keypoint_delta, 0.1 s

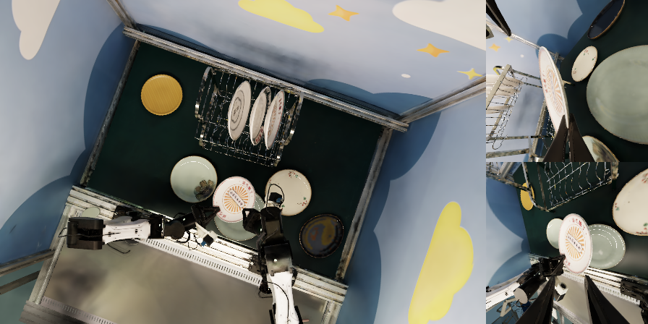R 22 1155 -94, -41 83 39, 76 54 -36, 42. L -103 1295 -93, 90 24 35, -4 87 -49, 5. Camera 1457, 0 100 7, 100 0 0

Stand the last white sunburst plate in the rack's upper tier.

R505502493516517492509505487 L499494501503484504501492500
